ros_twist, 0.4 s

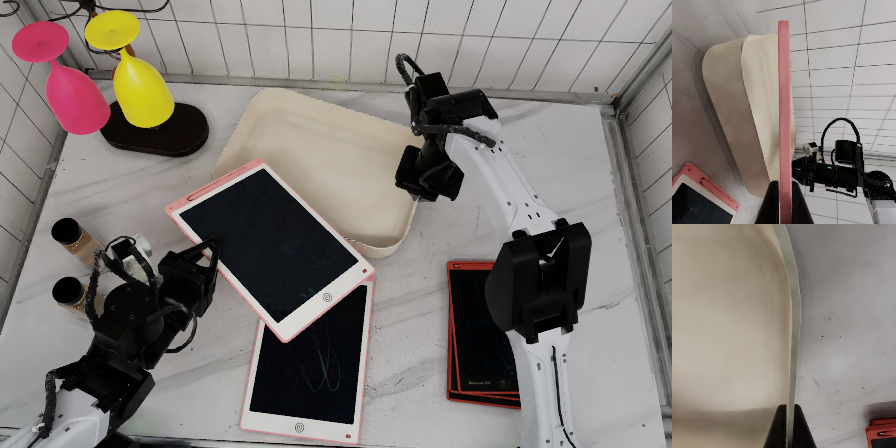R 457 -137 77, 2 7 -100, -30 -95 -8, 3. L 304 184 165, 91 -34 -25, 20 -18 96, 5. Camera 14 -3 877, 43 1 -90, 5 -100 1

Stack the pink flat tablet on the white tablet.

right_twist: {linear: {x: 0.014, y: -0.028, z: -0.014}, angular: {x: 0.00, y: 0.00, z: 0.01}}
right_gripper: {position: 0.000}
left_twist: {linear: {x: -0.069, y: -0.054, z: -0.006}, angular: {x: 0.00, y: 0.02, z: -0.69}}
left_gripper: {position: 0.000}
